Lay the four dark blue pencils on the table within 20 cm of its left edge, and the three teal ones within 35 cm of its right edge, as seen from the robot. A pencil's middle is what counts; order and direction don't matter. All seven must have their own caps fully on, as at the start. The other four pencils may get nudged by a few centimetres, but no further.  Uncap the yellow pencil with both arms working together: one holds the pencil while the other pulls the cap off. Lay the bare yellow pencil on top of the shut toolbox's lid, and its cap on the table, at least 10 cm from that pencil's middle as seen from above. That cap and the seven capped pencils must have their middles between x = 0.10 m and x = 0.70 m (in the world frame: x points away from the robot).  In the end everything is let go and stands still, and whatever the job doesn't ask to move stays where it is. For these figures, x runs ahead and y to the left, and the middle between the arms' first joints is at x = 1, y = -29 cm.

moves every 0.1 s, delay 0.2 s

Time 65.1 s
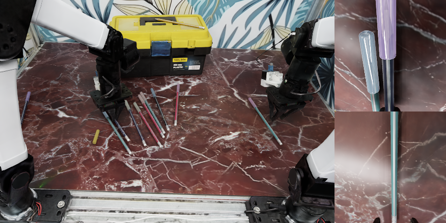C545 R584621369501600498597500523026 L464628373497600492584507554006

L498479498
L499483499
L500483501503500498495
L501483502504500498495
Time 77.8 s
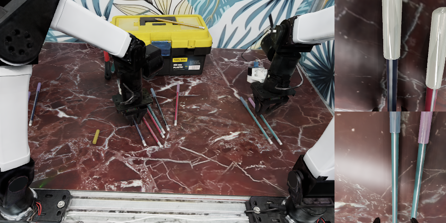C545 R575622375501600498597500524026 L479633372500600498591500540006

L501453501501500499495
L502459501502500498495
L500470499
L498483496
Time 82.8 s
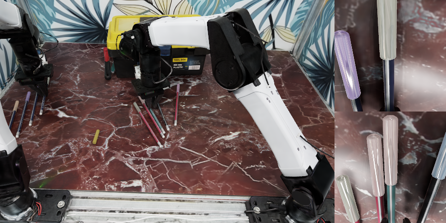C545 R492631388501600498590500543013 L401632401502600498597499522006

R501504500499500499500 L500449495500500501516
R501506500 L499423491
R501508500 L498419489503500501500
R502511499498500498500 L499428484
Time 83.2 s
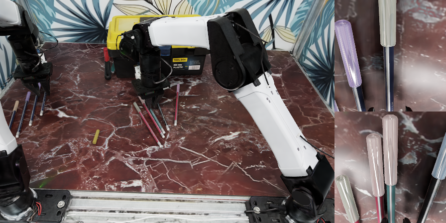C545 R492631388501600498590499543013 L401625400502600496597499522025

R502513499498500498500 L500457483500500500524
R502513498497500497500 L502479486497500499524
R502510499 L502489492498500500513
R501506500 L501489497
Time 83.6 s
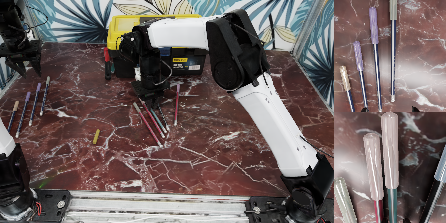C545 R492632388502600497590499543013 L401610397501600499597499523043

R501505500 L500489500
R501505500 L499489501
R501505500 L499490502
R501505500 L499491502
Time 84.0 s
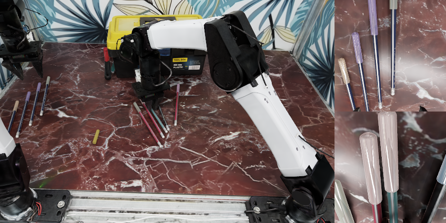C545 R492633388503600497590499543013 L401609396502600496597499523049

R501505500 L499493501
R501505500 L500495500
R501505500 L500497501
R501505500
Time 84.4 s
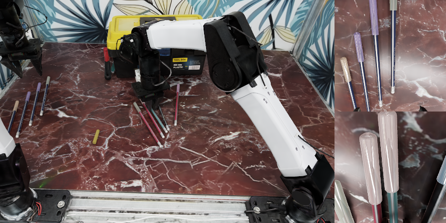C545 R492633388504600496590498543013 L401607396501600498597499523049

R500504500
R500504500
R500504500
R501504500
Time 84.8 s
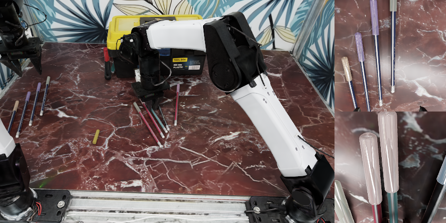C545 R492633388504600496590498543013 L401607396501600498597499523049

R501504500
R501503500500500500488
R501502499500500500488
R503490500
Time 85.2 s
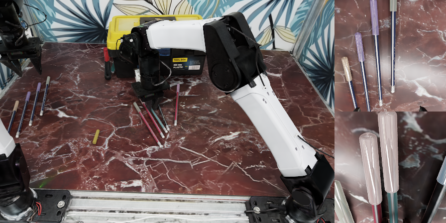C545 R492633388503600496590499544006 L401607396501600498597499523049

R503477499
R503465500
R502453500
R503456500
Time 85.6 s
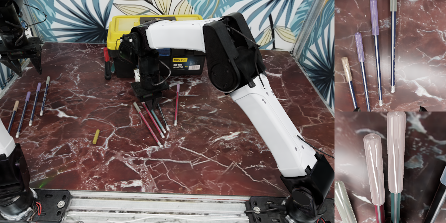C545 R492632388504600495590499544006 L401607396501600498597499523049

R504466499
R506479496
R505481498
R502481500
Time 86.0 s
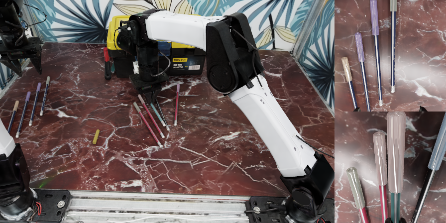C545 R492626388504600495590499544006 L401607396501600498597499523049

R502481501
R500481501
R499483502502500502496
R498484503503500503496
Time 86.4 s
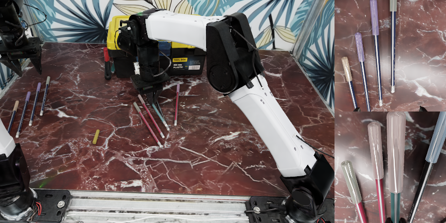C545 R493626387506600493590498544006 L401607396501600498597499523049

R498486502502500503496
R499490501
R500495501
hold
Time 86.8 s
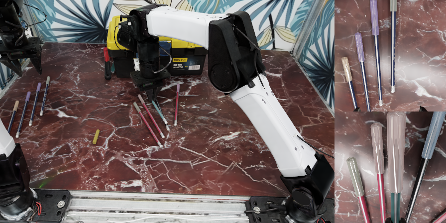C545 R492622388504600496590498544006 L401607396501600498597499523049

R500502499
R500503499
R500503499
R500502499
R500502499
R500502499
R500502499
R500502499
R500502499
R512502499500502499496
R524502498501504500496
R549499498501506501496
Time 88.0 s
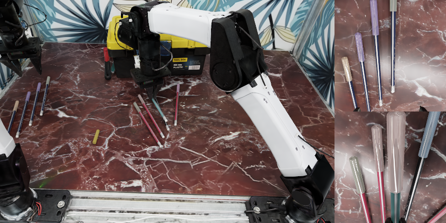C545 R493622388504600495590498543006 L401607396501600498597499523049

R564491504505507504496
R572487509507508506496
R573489510508506507496
R571494509508505506496
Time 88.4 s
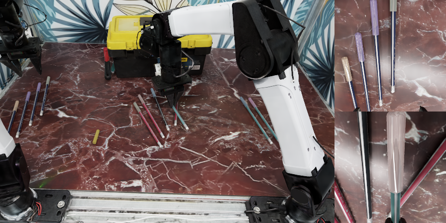C545 R516622382507599491594496535006 L401607396501600498597499523049

R573499506506504505496
R573501506506502504496
R574502505505501503496
R565508505505500503496
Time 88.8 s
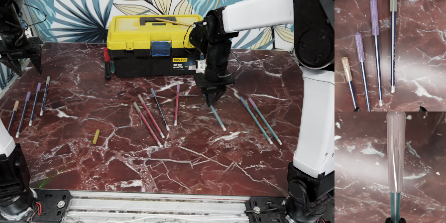C545 R541621381504600494597498525006 L401607396501600498597499523049

R555514505504498502496
R536524505504495502496
R521531506503494502496
R507527507504494502496
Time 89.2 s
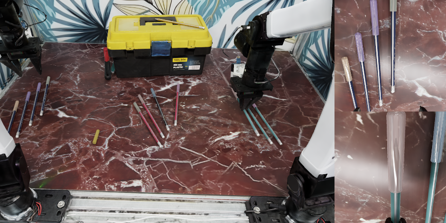C545 R566625380502600495598499517006 L401607396501600498597499523049

R500522509504495502496
R497516509502496502496
R497512506501497501496
R497509504
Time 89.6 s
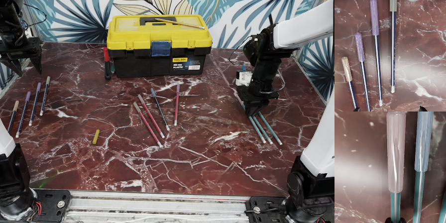C545 R569630380502600499598499521006 L401607396501600498597499523049

R497508502
R498508501
R498508500
R498495499498499501522
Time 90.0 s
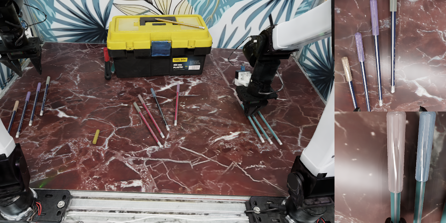C545 R569630381501600500598499521006 L401607396501600498597499523049

R498481499499499501522
R498452495500499501516
R498427491
R498424488
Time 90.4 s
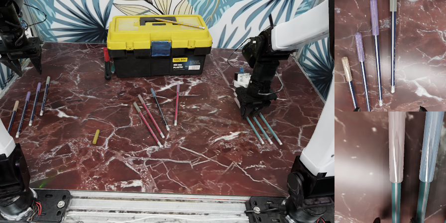C545 R568629380501600497597500523026 L401607396501600498597499523049

R499435482
R499465480496500500525
R499484483494500499525
R499491490497500500513
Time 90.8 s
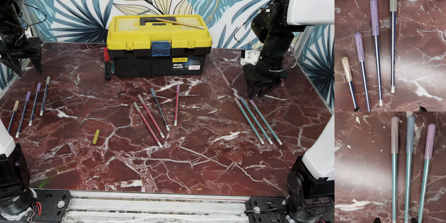C545 R568610380500600502597499523032 L401607396501600498597499523049

R498491496
R498491500
R498491500
R498492501
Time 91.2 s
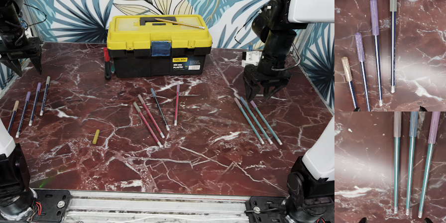C545 R568609376501600497597500523050 L401607396501600498597499523049

R498493501
R499495501
R500497501
hold
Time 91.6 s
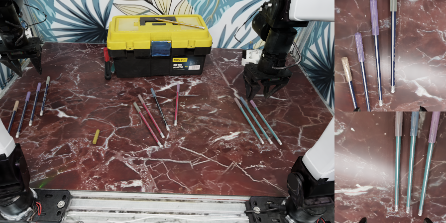C545 R568608376501600498597500524050 L401607396501600498597499523049

hold
hold
hold
hold
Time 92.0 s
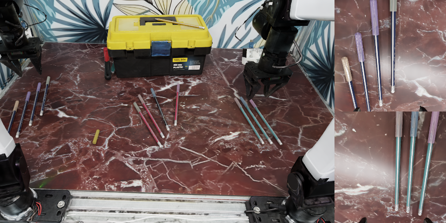C545 R568607376500600499597500524050 L401607396501600498597499523049

hold
hold
hold
hold
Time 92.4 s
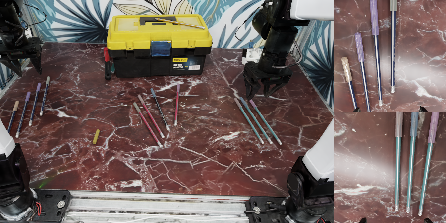C545 R568607376500600499597500523050 L401607396501600498597499523049

hold
hold
hold
hold
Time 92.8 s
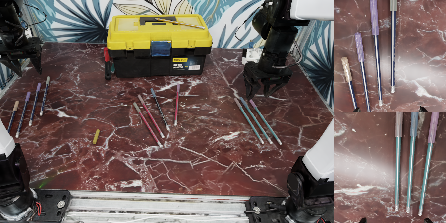C545 R568607376500600499597500523050 L401607396501600498597499523049

done
